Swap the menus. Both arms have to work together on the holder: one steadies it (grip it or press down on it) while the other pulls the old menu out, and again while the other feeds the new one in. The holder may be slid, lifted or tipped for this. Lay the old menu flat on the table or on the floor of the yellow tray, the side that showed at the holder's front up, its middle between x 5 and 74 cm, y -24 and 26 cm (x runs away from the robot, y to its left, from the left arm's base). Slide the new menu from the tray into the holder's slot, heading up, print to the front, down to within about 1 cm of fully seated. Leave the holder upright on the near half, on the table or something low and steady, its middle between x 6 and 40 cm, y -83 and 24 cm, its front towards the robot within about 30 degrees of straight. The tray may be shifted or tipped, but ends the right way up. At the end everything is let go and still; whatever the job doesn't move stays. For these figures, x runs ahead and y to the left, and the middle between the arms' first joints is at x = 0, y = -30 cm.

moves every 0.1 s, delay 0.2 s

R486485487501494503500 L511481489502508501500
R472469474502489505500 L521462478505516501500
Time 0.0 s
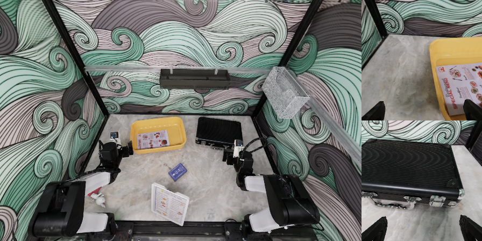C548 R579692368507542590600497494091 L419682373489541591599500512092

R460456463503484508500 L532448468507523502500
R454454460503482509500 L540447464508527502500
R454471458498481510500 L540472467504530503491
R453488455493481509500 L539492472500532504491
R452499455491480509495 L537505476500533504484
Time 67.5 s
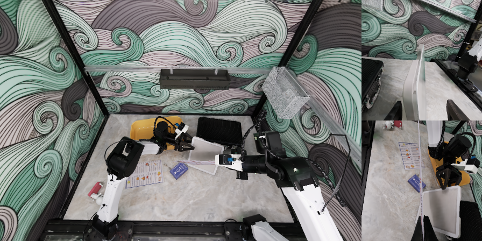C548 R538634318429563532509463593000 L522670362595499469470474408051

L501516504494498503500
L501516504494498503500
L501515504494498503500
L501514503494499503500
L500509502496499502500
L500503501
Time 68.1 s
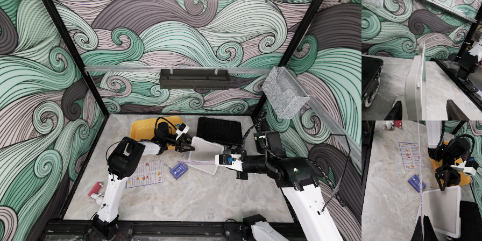C548 R538634318429563532509463593000 L523672362595500469470472409051

hold
hold
hold
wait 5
L500499500500500500460
L500499500500500500460
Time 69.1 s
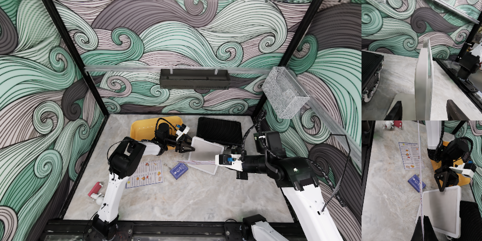C548 R538634318429563532509463593000 L523674362595500470472468409051

L500498500500500500468
L500499501500500500486
L499499501500500500487
L499499501500500500487
L500499501500500500487
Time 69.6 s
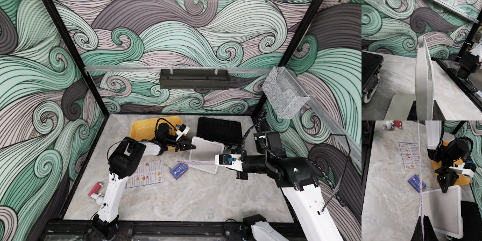C548 R538634318429563532509463593000 L523674362595500469471469409014

L499485501
L499470501
L496455499501500501490
L492441498503499501490
L488439497508500502490
L486441497514500502490
L482448498517499504490
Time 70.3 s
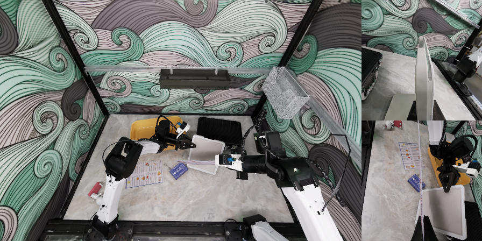C548 R538634318429563532509463593000 L523669362595503470474461412014

L478458496516499506490
L471466491516499509490
L465468485516500511490
L457467479518500513490
L452463475519501513490
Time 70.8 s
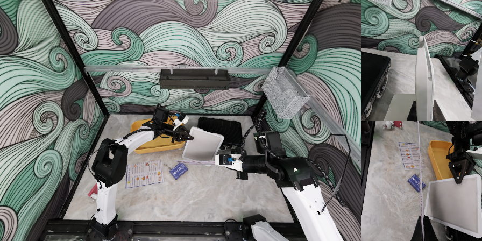C548 R538634319429563532509463593000 L518656364595518476482471406014

L448461472520502513490
L447461470520502512490
L447464469520502512490
L448468469520502513490
L450471470520502513490
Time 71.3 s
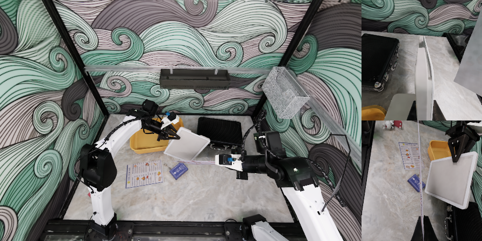C548 R538634319429563532509463593000 L499650360589544485491485402014

L452475472520502513490
L455479473520502513490
L457485473520501513490
L462492474519501514490
L466496477518500515490
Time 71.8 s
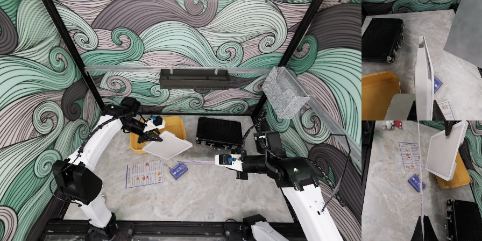C548 R538634319429563532509463593000 L479643352576564499495505400014

R502495511 L472498482519500515490
R503491522 L476500486520500515490
R504488530 L484502491520500514490
R504491531 L491501497520500512490
R500494523 L498498503518501509490
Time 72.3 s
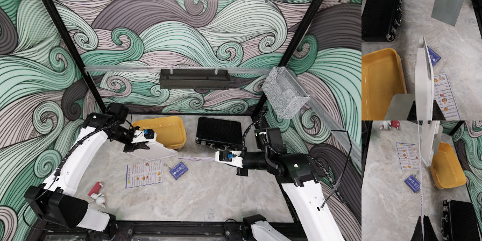C548 R538631323430563533509461592000 L466645343560579512495519402014

R496496517499498501500 L501496506516501506490
R490498510500498502500 L502493509513501502490
R487501510499498502500 L502491509512501500490
R489501508 L503489508510501498490
R494501506 L504488507510502497490
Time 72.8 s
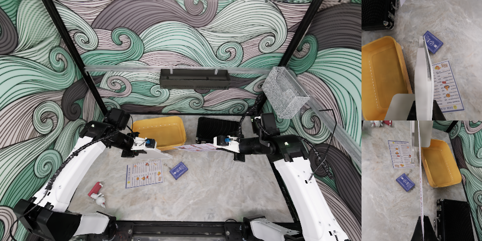C548 R538630333430564532509463592000 L463649341549585520492527404014

R498499504 L505487506509502497490
R499498502 L505487505509502497490
L505488505508502497490
L504492504506502497490
L503496503503502498490
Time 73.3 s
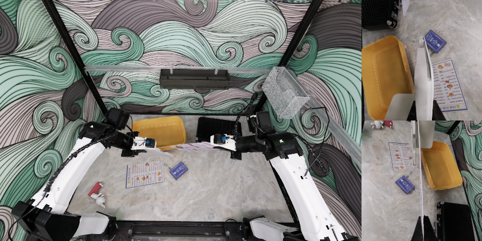C548 R536630335429564531508463593000 L463647342549584524492532405014

L503500502
L502500501
L502500500
hold
hold
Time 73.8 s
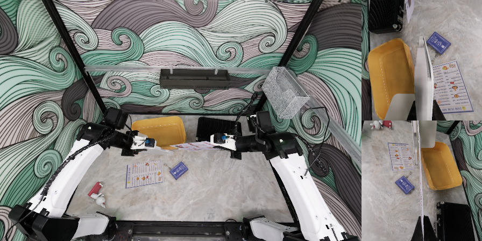C548 R536630335429563531509464593000 L464645342550582527492536407014

hold
hold
hold
hold
hold
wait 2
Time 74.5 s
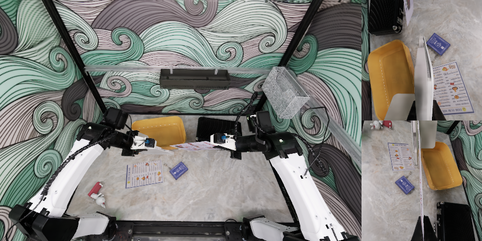C548 R536630335429563531509464593000 L465645342551582526491536407014

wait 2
R492503500
R484506501501499499500
R483509499
R489514500500502498500
R496516499499505497500
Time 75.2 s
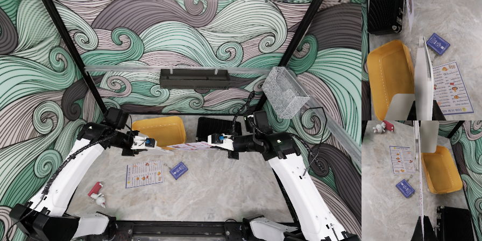C548 R533629335428562530507463593000 L465646342551582526491535407014

R500513497500505497500
R501510495501504498500
R502509495501504498500
R502510494500503498500
R501510493500502497500
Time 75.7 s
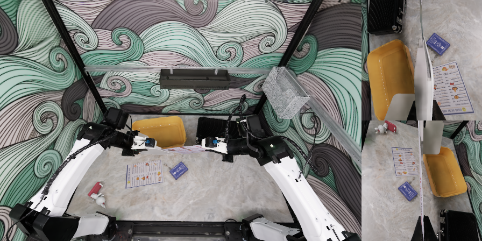C548 R528633333427562529506464593000 L465646342551582526491535407014

R502510494499501497500
R502511495498500497500
R502512495497500497500
R501512494497499496500
R499511493496499496500
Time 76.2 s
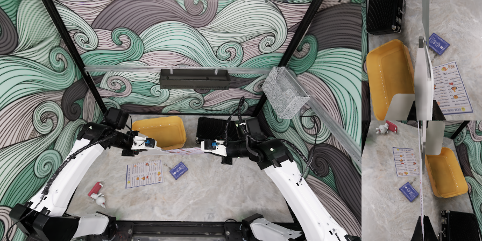C548 R527633331427562529506464593000 L464646342551582526491535407014

R496509493496499496500 L500499502
R493504492496500497500 L501498503
R490499492497500497500 L501498504
R487492490497500498500 L501498504
R485487489498501498500 L501498504
R486486489497501499500 L501498504
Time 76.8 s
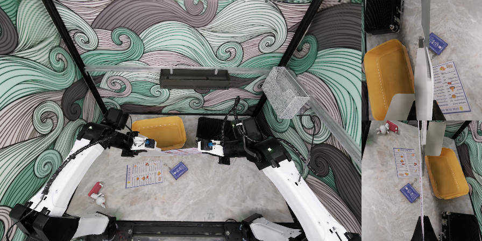C548 R524632330428563529505464593000 L464646341551583524490534406014

R489487489497501499500 L501498504
R491491490497500500500 L501499503
R493494490497499501500
R495499491497499501500
R497501493497498501500
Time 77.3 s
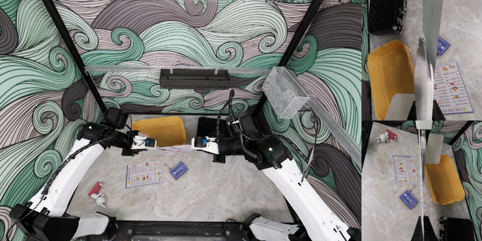C548 R518624329427562530506462592000 L465645342551582526491536407014

R497502493498498501500
R497502493498498501500
R497502494498497501500
R497502494499497501500 L499502499
R497502493499497501500 L499502499
